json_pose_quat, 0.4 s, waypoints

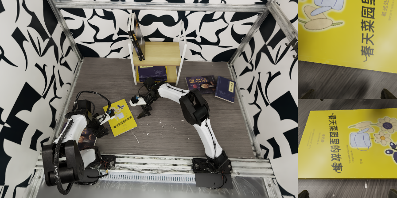R 296 116 34, -40 70 -59, 88 48 -3, 90. L 184 290 33, 17 -29 -94, -80 -59 4, 77. Camera -125 38 904, 50 0 -86, 3 -100 2
{"right": {"position": [0.296, 0.116, 0.034], "rotation": [0.397, -0.460, -0.763, -0.221], "gripper": 0.090}, "left": {"position": [0.184, 0.290, 0.033], "rotation": [0.095, 0.881, -0.442, 0.142], "gripper": 0.077}}

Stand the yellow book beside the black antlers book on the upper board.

{"right": {"position": [0.297, 0.119, 0.034], "rotation": [0.394, -0.460, -0.764, -0.224]}, "left": {"position": [0.195, 0.293, 0.036], "rotation": [0.074, 0.879, -0.441, 0.164]}}
